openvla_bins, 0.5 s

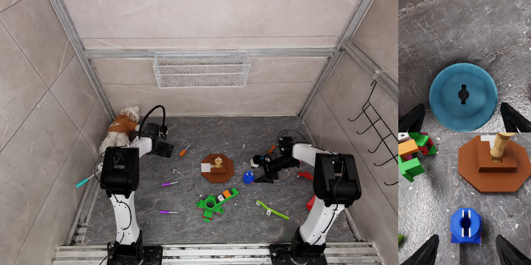R 264 193 932, -71 46 54, -2 -77 64, 71. L -195 94 1057, 13 22 97, 96 21 -17, 93. Camera 897, 0 -64 -77

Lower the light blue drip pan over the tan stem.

128 128 128 128 128 128 194 128 131 136 129 128 127 255
